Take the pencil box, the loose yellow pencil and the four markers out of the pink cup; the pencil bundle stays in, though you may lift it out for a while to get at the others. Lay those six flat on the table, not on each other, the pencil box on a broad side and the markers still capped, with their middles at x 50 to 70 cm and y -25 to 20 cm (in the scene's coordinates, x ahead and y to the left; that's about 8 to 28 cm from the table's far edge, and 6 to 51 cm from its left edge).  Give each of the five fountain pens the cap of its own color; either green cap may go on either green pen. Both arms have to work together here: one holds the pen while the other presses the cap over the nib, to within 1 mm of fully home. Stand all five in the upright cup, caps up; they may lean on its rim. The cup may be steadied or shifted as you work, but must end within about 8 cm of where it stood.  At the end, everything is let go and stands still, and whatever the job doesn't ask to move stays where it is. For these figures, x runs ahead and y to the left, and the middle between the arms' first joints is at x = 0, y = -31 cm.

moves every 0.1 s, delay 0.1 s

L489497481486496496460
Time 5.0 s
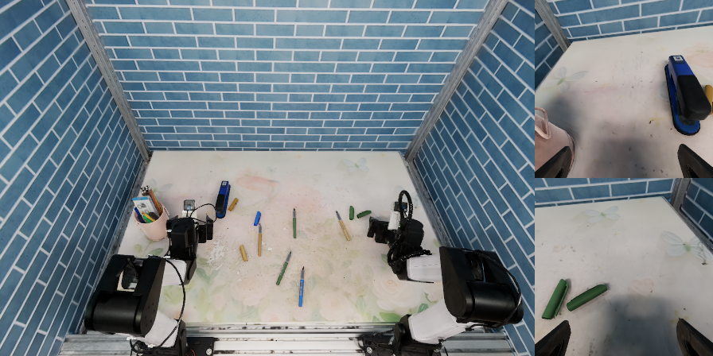C550 R603707374511546588599501487091 L437703374486541590599514509092

L477493461473492493460
L468472455470489489460
L466463455470487487477
L470473451467488485487
L473481446464489484500
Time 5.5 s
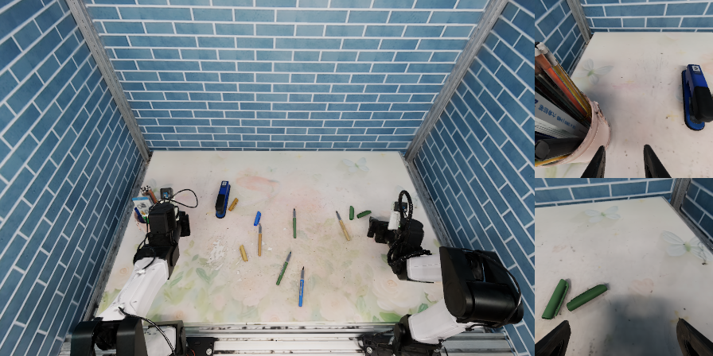C550 R603707374511546588599501487091 L425685366479555581598508520032

L473478448468489485500
L474469454473489486500
L481476466479492489500
L489487474483495491500
L499502480487498493500
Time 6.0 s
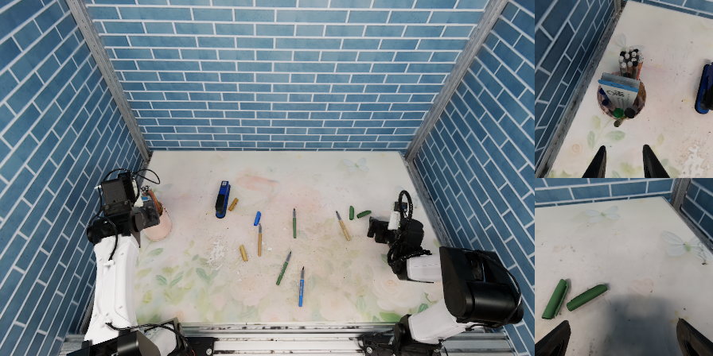C550 R603707374511546588599501487091 L411668355477576560594501535031

L503506485490500495500
L503504491494501497500
L501500496497501499500
L500497498
L499496499
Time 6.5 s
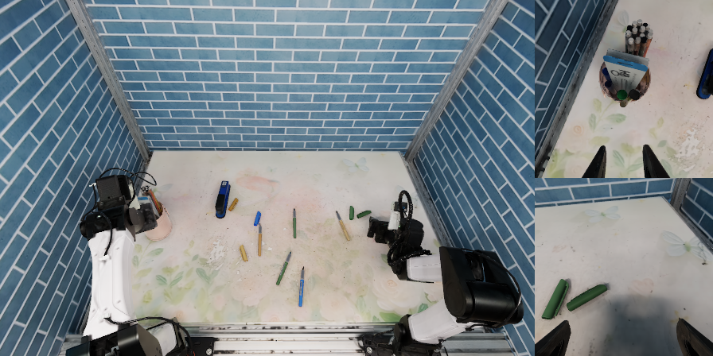C550 R603707374511546588599501487091 L412670350480583552593499536031

L499496500
L499498500
hold
hold
hold
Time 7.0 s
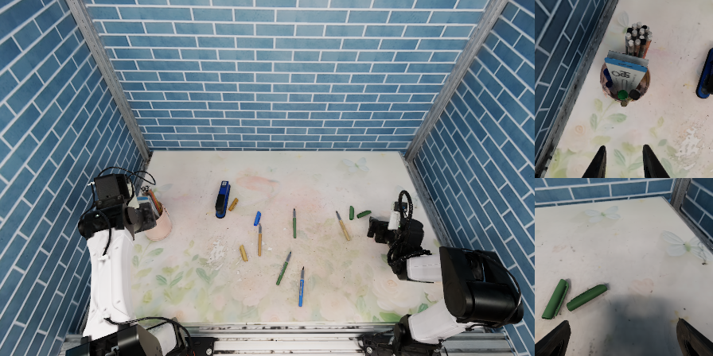C550 R603707374511546588599501487091 L411669350480583552593500536031

hold
L495500513501500497494
L491500522503500495494
L491499524503500495500
L494503522504501497500
L497504519505501499500
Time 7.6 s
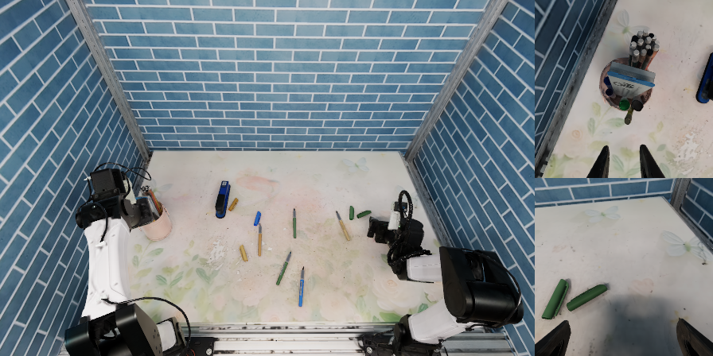C550 R603707374511546588599501487091 L409671355484585551593496536026

L497506518505501500500
L498509514504501500500
L499512511
L500513508
L501512507
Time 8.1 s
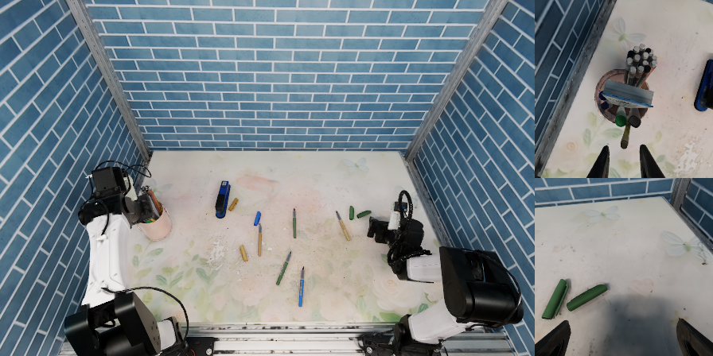C550 R603707374511546588599501487091 L408673359485583554593494535026

L501512507
L501513507
L501511506
L501509505
L501506504
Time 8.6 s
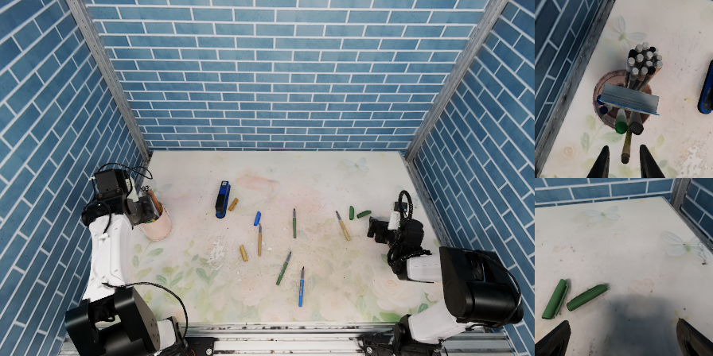C550 R603707374511546588599501487091 L407676360485583554593494535026

L501505503
L502506502
L502506502
L502504501
L501502502
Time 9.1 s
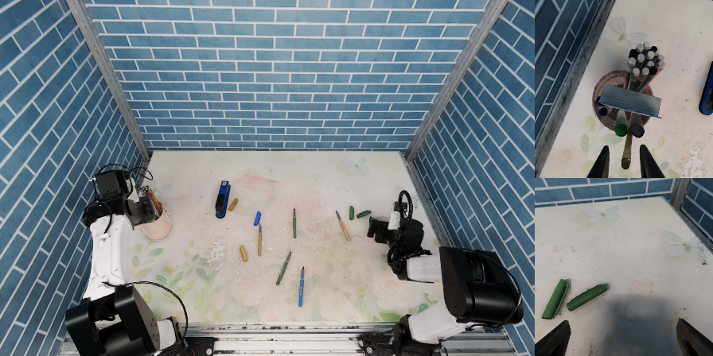C550 R603707374511546588599501487091 L407677361485583554593494535026

L501500502
hold
hold
hold
hold
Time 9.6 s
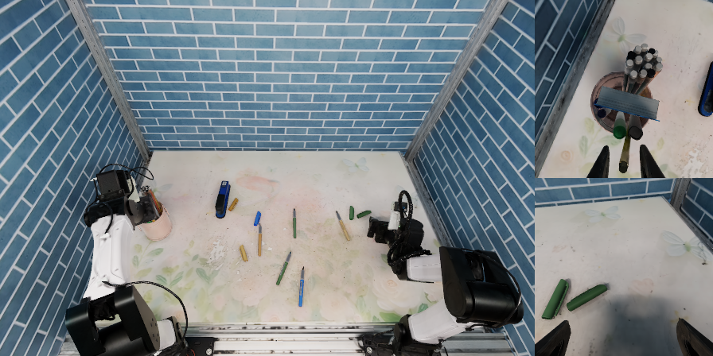C550 R603707374511546588599501487091 L408677361485582555593494535026

L500501499500500500475
L500501499500500500475
L500500499500500500492
L498502497
L498502497
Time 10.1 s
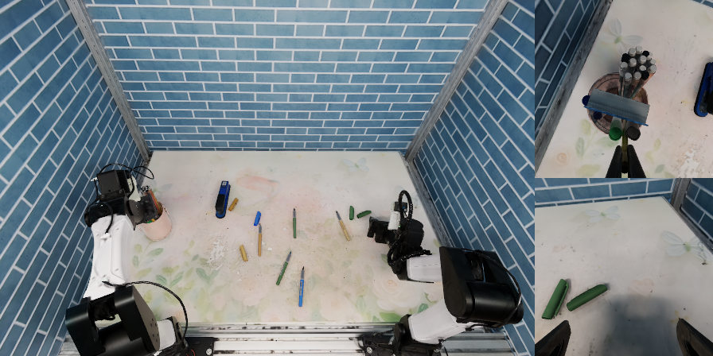C550 R603707374511546588599501487091 L408677362487582556594492534004

L498502497
L498502497
L498502497
L499502497
L499502497
L499502497
L499502497
L499502498
L499501498
L499501498
L499501498
L499501498
L499501498
L500501498
L500501498
L500501498
L500501498
L500501498
L500501498
L500501498
L500501498
hold
L500490497498500499497
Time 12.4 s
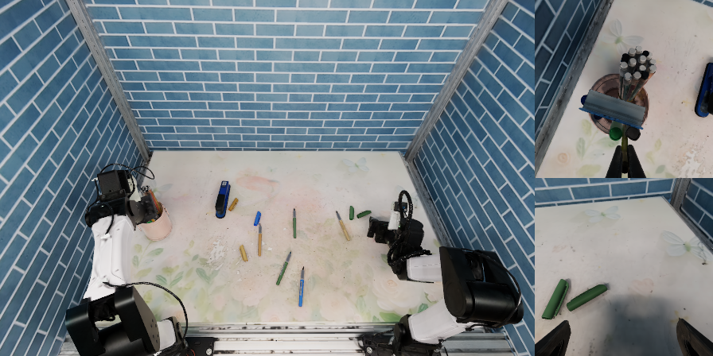C550 R603707374511546588599501487091 L408677362486581556594493534004

L500478495497500499497
L500466497498500498497
L502456504502501497497
L503448508505501496497
L504446510506502496497
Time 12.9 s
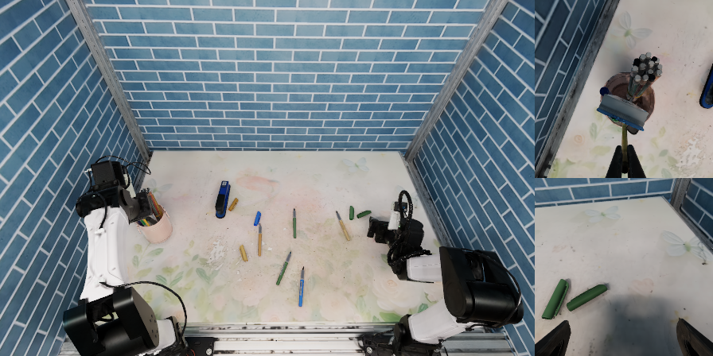C550 R603707374511546588599501487091 L407669358482586548593498537004

L505444510506502495497
L506443510505502495497
L506442511507502495497
L506442512508502496497
L506452512508503496497
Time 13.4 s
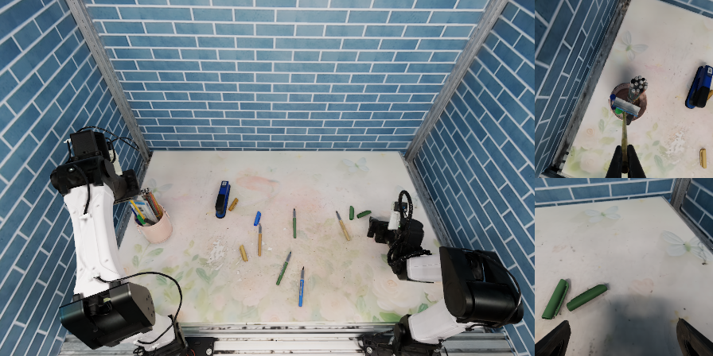C550 R603707374511546588599501487091 L406648359481586548593499537004

L506462512509503496497
L507478511507503495497
L507486511507502495497
L506488513508502495497
L506487515510502496497
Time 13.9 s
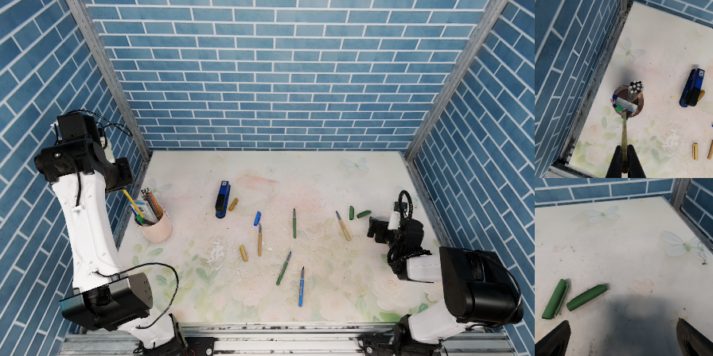C550 R603707374511546588599501487091 L406640359481586547593500537004

L505485516511502496497
L505485517511502496497
L504485516511502497497
L503488515510502497497
L502493511507501498497
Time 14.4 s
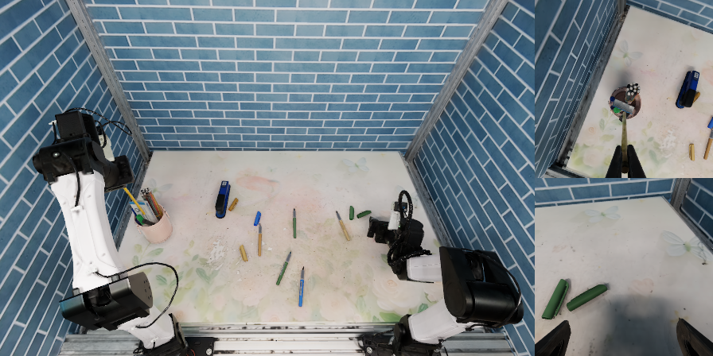C550 R603707374511546588599501487091 L406638360483585551593497536005

L502496507504501498497
L502498503
hold
hold
hold
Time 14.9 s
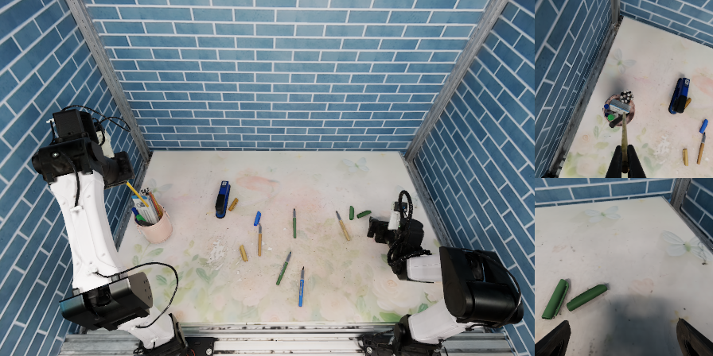C550 R603707374511546588599501487091 L407636363485582555593493535005

hold
L519498503508500505497
L539496506516501509497
L554498509520501510497
L555490513524500510497
L545495526523496508497
L540506538520495505497
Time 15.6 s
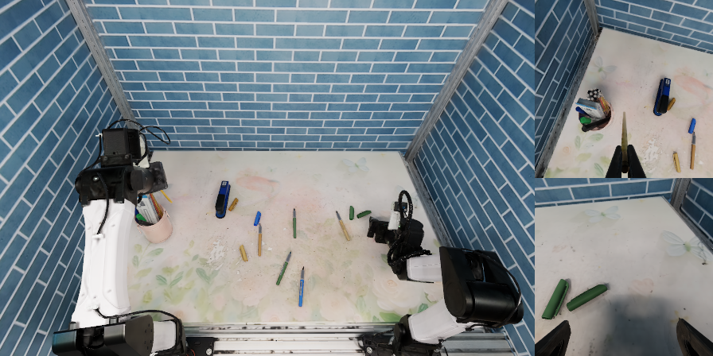C550 R603707374511546588599501487091 L427640364486573567596495526005

L537515547517494504497
L535518549516494504497
L535518551515494504497
L536519550515494504497
L536518549515495503497
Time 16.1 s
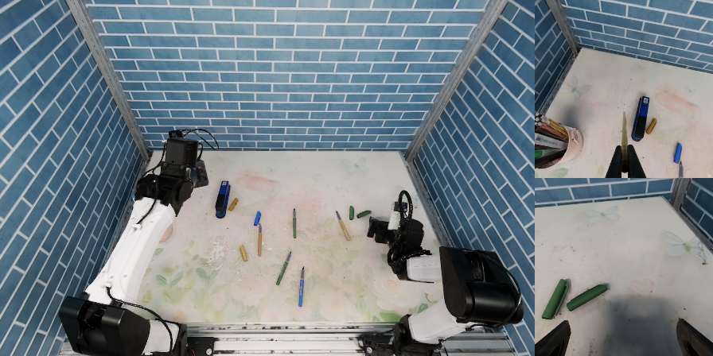C550 R603707374511546588599501487091 L447649380485561577597495523005

L537518548515495503497
L537518547515496503497
L538519546514496504497
L539520545514497504497
L539519545514497504497
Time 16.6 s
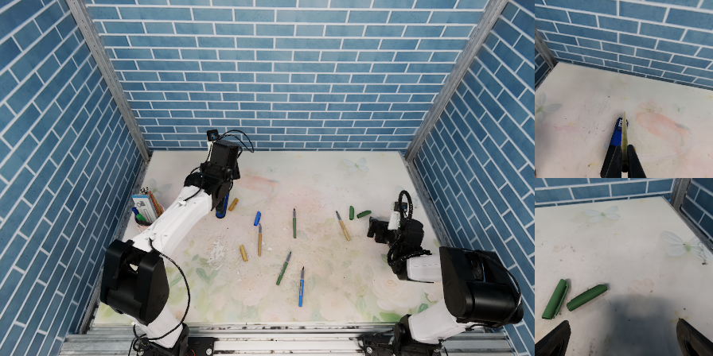C550 R603707374511546588599501487091 L465662399483551584597496522005

L540513546515497504497
L541507547516497503497
L543506547516498504497
L544510547515499504497
L537521541512499505497
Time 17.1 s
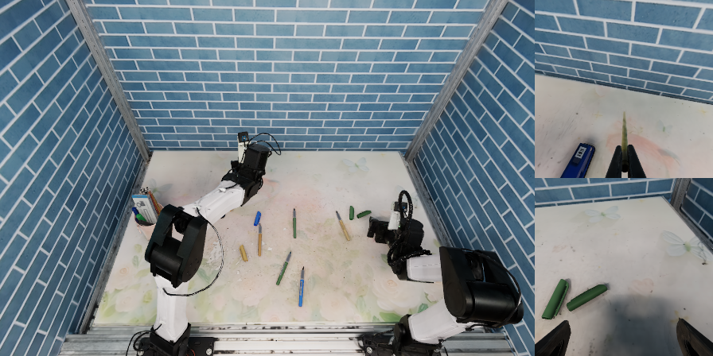C550 R603707374511546588599501487091 L483674418483540590598496521005

L530530534509499506497
L517540515501499505507
L509546500495499503500
L505547483488499501500
L505553473482499500500
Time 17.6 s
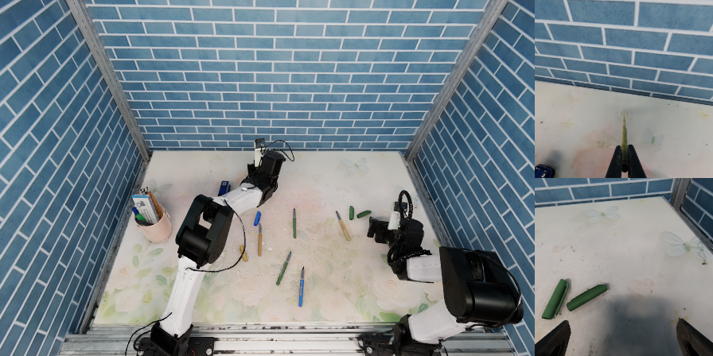C550 R603707374511546588599501487091 L492688427483536592598498520005

L506567468476500500500
L507580465471502500500
L504584467470502501500
L501586471470503502500
L499582474472503504500
